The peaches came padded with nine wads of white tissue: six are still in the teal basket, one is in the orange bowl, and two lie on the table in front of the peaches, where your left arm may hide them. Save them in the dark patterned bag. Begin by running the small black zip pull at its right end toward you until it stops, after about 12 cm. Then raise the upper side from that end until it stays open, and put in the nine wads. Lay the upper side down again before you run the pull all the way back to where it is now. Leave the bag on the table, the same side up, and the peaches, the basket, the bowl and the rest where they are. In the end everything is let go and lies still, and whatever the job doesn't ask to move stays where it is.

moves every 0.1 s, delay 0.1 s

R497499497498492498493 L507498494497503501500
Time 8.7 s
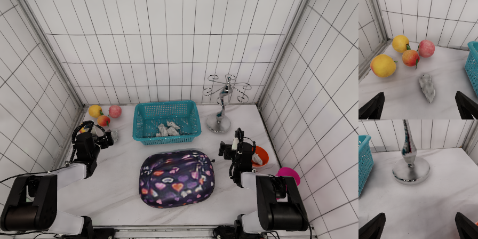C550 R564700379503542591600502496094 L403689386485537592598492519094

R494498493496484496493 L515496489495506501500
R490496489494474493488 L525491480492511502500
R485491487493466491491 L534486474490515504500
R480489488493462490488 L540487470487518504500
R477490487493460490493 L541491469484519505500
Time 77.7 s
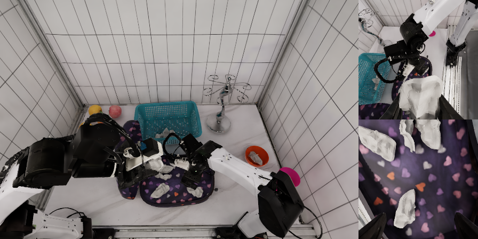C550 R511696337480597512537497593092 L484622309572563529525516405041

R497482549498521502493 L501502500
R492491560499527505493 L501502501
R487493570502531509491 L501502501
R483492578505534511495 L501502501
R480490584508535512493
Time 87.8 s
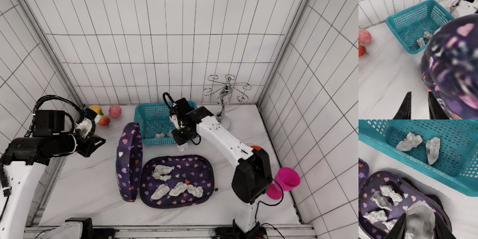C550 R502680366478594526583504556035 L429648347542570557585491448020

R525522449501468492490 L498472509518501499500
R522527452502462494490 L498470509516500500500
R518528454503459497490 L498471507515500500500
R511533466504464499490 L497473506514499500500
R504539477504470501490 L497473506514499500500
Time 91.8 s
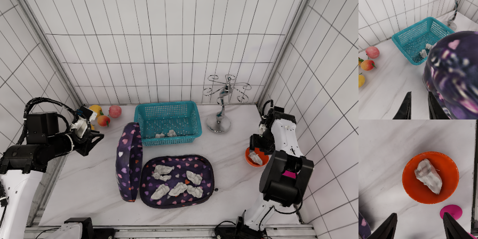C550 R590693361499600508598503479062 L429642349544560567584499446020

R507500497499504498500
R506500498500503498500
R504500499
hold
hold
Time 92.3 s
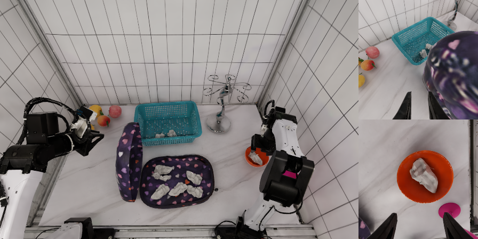C550 R592693360501600507597501475062 L429642349544560567584499446020

hold
hold
R502505504501488500500
R504510507502477501500
R508518513504461501500
R510526517505448501500
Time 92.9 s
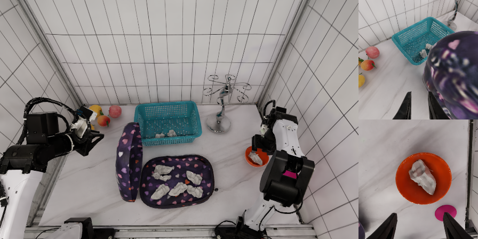C550 R593693361501600508599500485062 L429642349544560567584499446020

R506532517505450502500
R502534515505457502500
R498535510504471503500
R496535507503482502500
R496536505503489502500
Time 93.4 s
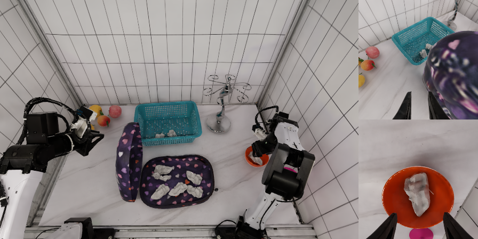C550 R597704364496599511596501530062 L429642349544560567584499446020

R496537505502493502500
R496530505502495502500
R496524506502496503500
R496514505503497502500
R495509503502497503500
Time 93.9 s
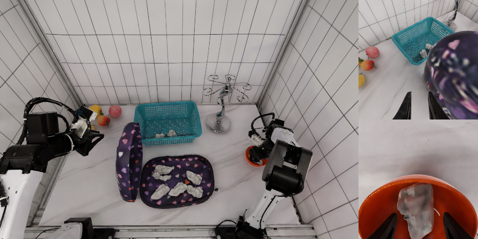C550 R597715365496599511594500535062 L429642349544560567584499446020

R495507501501497503500
R494506500500497503500
R494506499500498503500
R494506499500498503500
R495506499500498503500
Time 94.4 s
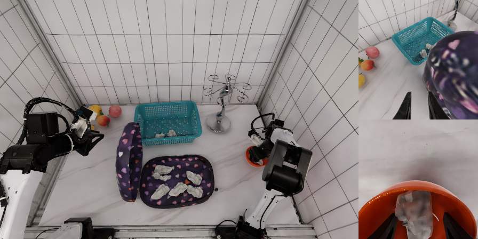C550 R597716366495599513594500535062 L429642349544560567584499446020

R496505499
R498503499
R499501499
hold
hold
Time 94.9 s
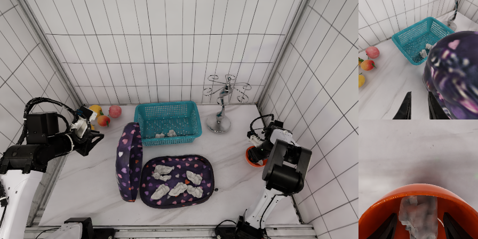C550 R596717366493599513593502537062 L429642349544560567584499446020

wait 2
R499500500
R500500500499500500460
R500500500500500500460
R500500501500500500460
R500500500500500500461
R500500500500500499461
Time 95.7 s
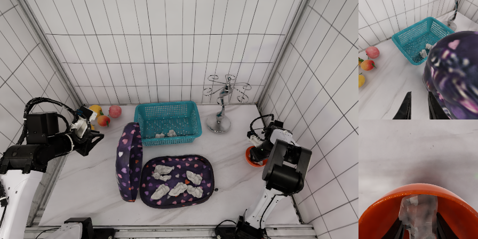C550 R596717366493599513593502537039 L429642349544560567584499446020

R500500500500500499461
R500491500502500498490
R500482500505500497490
R501463500510500495490
R502445501515500493490
R502431504520500491490
R500429503521500491490
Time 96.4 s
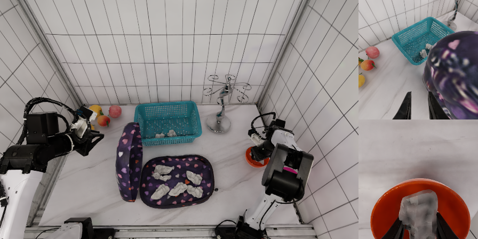C550 R596709366496598521593495537039 L429642349544560567584499446020

R477449497514502496490
R456467493507504501490
R432485489502507506490
R420493487499510508490
R418496484499513508490
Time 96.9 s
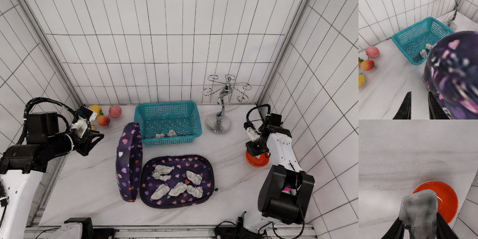C550 R581695365498594534593489536039 L429642349544560567584499446020

R421495485499516508490
R423495485500514507490
R424494487500512507490
R424495487501495503490
R424495488502478501490
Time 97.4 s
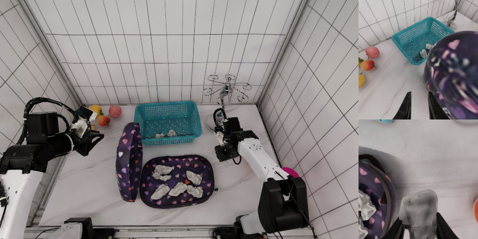C550 R546696358490595528594499534039 L429642349544560567584499446020

R423497489502465498490
R420498492502458497490
R416495495504453498490
R414493494504450499490
R429505495504458500490
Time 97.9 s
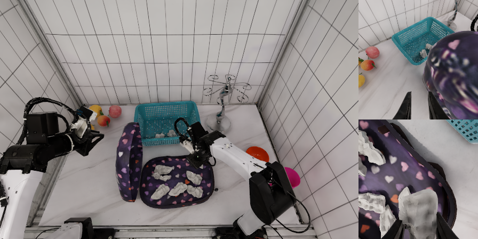C550 R514699352482597518567499574039 L429642349544560567584499446020

R443518496503466500490
R467532499501479499490
R478538504499488498490
R485528506499494498490
R488519505498496498490
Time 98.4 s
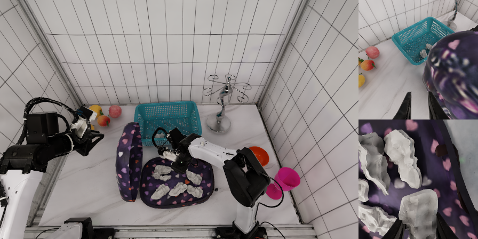C550 R499712349482598507539500592039 L429642349544560567584499446020

R489505503500497500540
R488494505502498502540
R489490505503498503540
R489489504503498503512
R490490503503498502508
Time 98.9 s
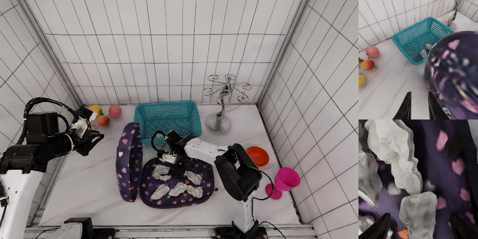C550 R498717350485599504538502593082 L429642349544560567584499446020

R490491503503498502500
R491492503502498502500
R496495502
R499497501
R502482503
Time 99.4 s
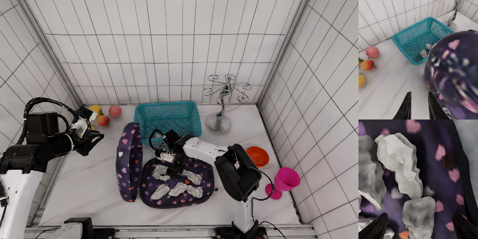C550 R496715350483598506536501593087 L429642349544560567584499446020

R503466507
R505445517
R509434521
R515438536503516505495
R519450546505531509495
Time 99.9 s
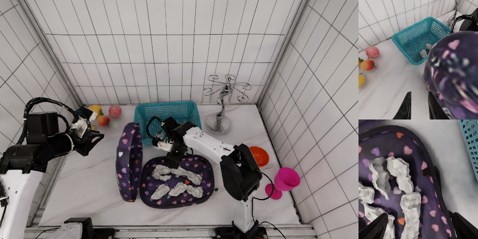C550 R493697358479597510536498593087 L429642349544560567584499446020

R521467558507545513491
R517469572510553517494
R510473570512548516494
R506479563511540514500
R504492540507527508500
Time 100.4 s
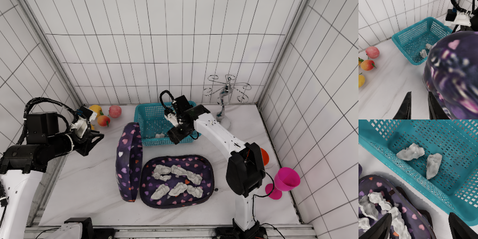C550 R498682380473591532575499566076 L429642349544560567584499446020

R505498524504517504500
R505500516503511502500
R505499513503508501500
R504499513503506501500
R504499513503505501500
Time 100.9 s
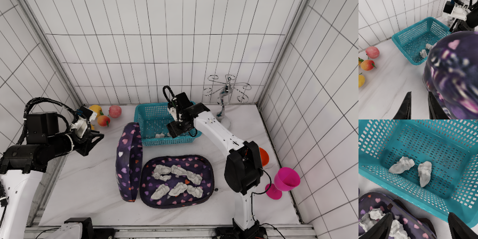C550 R498681385474589538584501555075 L429642349544560567584499446020

R504499511503504501500
R503500508502503500500
R502500504
hold
hold
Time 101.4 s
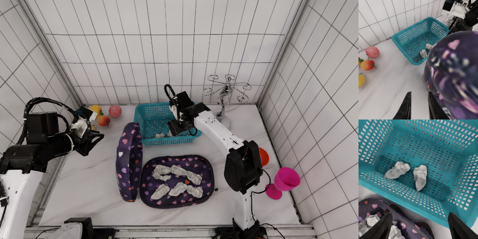C550 R499681388475588541586500551075 L429642349544560567584499446020

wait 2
R496505507498502502500
R493509515496505503500
R489517526492508505500
R489523529489510506500
R489527526486511507500
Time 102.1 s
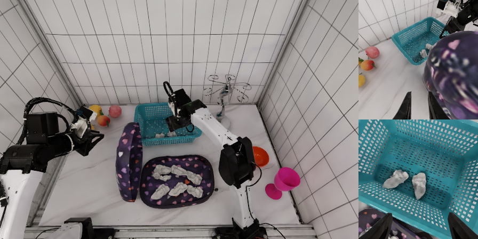C550 R496683396475587542589503546075 L429642349544560567584499446020

R490529520485512507500
R491532511484510506495
R493536505484509504495
R497550494481505499500
R500563487480503495500
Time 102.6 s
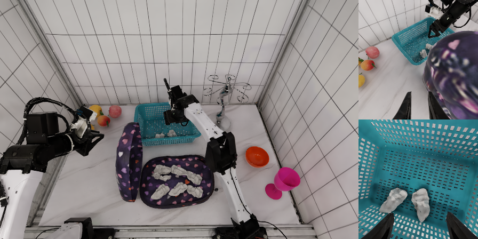C550 R491694408474590536594515532071 L429642349544560567584499446020

R502567481480501493500
R504564478482500493500
R502548481487500496500
R500535485491499498500
R499525489494499499500
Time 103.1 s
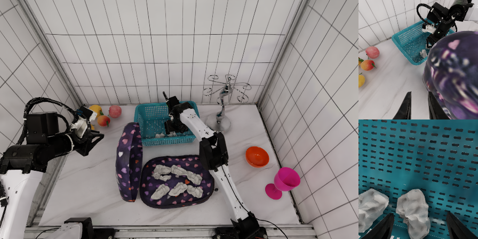C550 R492716405482596520595513527071 L429642349544560567584499446020

R498519491496499500500
R498516491496499500500
R499513490496499500500
R499508491496499500500
R499507491496499500500
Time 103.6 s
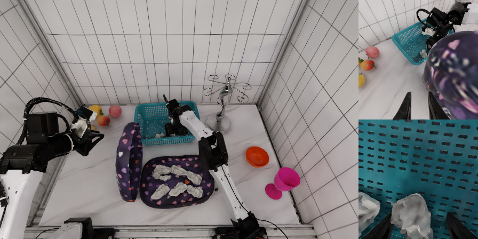C550 R492720405482596519596513527071 L429642349544560567584499446020

R499507490496499500500
R499507490496499500500
R500507490496499500500
R500507491496499500500
R501507491496499499500
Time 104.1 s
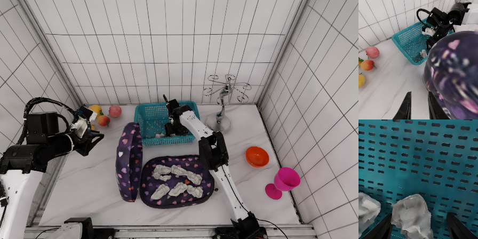C550 R492720405481596520595513527071 L429642349544560567584499446020

R501507491495499499500
R501506491495499499500
R500506492496499500500
R500506492496499500500
R500506492496499500500
R500506493496499500500
R500506493496499500500
R500506493496499500500
R500506493496499500500
R500506493496499500500
R500506493496500500500
R500506492496500499500
R500502496496499499500
R499499500496499499500
R500499502497500499460
R501499502499500499460
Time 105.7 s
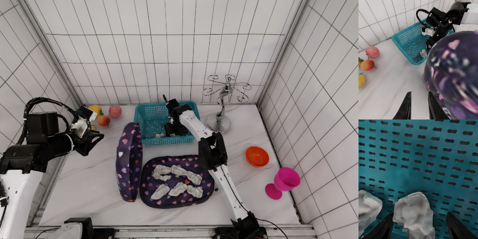C550 R491720404481597516595514527062 L429642349544560567584499446020

R503499501501500499460
R502497503502500499460
R502498503502500499460
R502498504502501499460
R502489505503501500490
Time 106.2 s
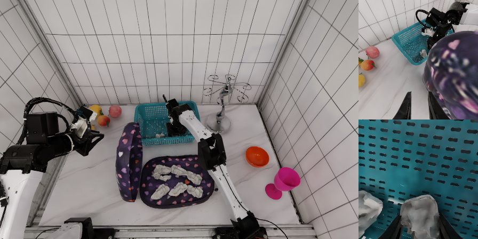C550 R491721404481597515595515527045 L429642349544560567584499446020

R502480507505501501490
R502459509509500503490
R501439510513500505490
R499412511518500508490
R497386515523500511490
R495376517527500513490
R496379516528500513490
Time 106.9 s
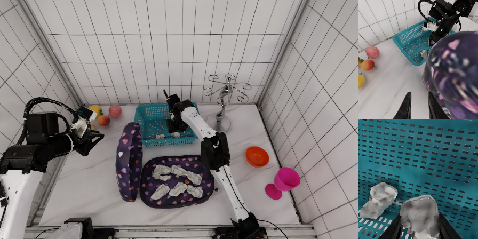C550 R492707403477595520595517528044 L429642349544560567584499446020

R498401511525501511490
R499421508523501510490
R500443491517496504490
R500453478513491499490
R500458461511486495490
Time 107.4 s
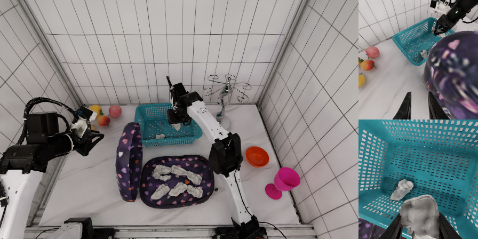C550 R493686399471590531593520531044 L429642349544560567584499446020

R498461446511481492490
R500465432509478490490
R502468429509477489490
R504477436509477489490
R506489441509476490490
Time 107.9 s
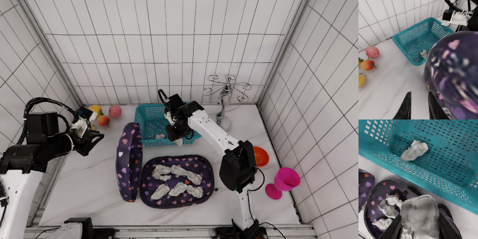C550 R494683371476595520584511553044 L429642349544560567584499446020

R505502451510473493490
R504510457511470497490
R499516464512467501490
R494519466513464504490
R488525476514468506490
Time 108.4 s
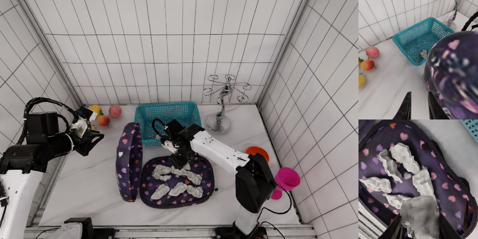C550 R500695344484599507561504579044 L429642349544560567584499446020

R483531485513472508490
R479532503511482507490
R476530515509489506490
R475519521507494505490
R479513518505496503490
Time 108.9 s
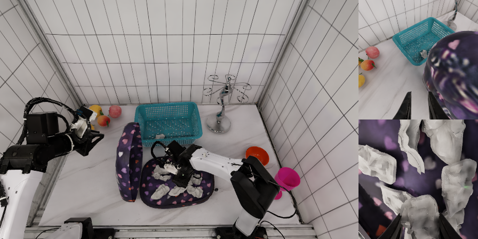C550 R501713334485599502539504592044 L429642349544560567584499446020

R483501514505497503540
R483492514507498505540
R483491514507498505540
R484488514507498506512
R484487514507498506507
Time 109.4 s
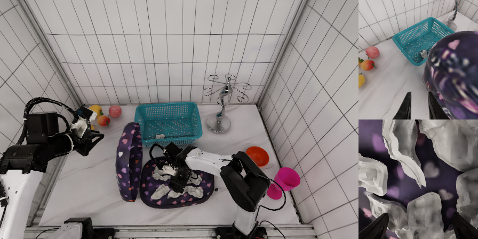C550 R500718335488599500538505592088 L429642349544560567584499446020

R484487514507498506500
R486488512507498505500
R490491509505499504500
R495494505504499502500
R500481508
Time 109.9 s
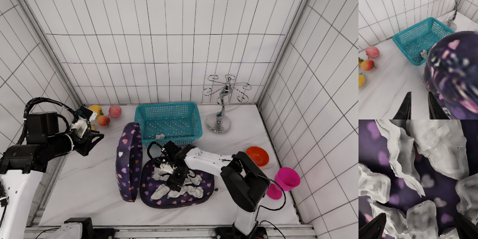C550 R496716338483599504536502593092 L429642349544560567584499446020

R502466512
R505446520
R511435524
R518439536501511501500
R522450541501520503500
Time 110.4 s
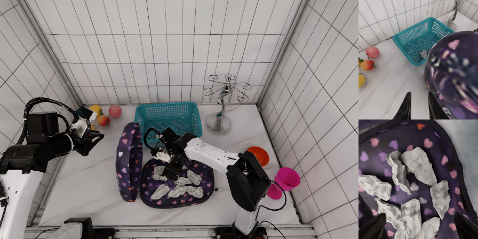C550 R492699347478597510535498594092 L429642349544560567584499446020

R522468551502530506490
R519480561503536509490
R515486572505540511489
R511488580506543512494
R508490569507537511494
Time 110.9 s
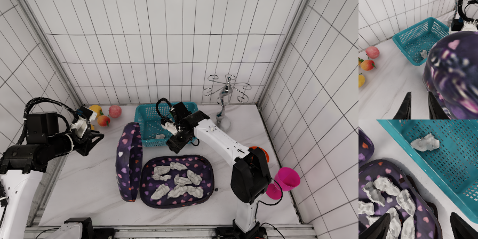C550 R497684371473592527566497575079 L429642349544560567584499446020

R506491556506530510500
R506497532503520506500
R505500519501513504500
R506503511500509502500
R506504509500507501500
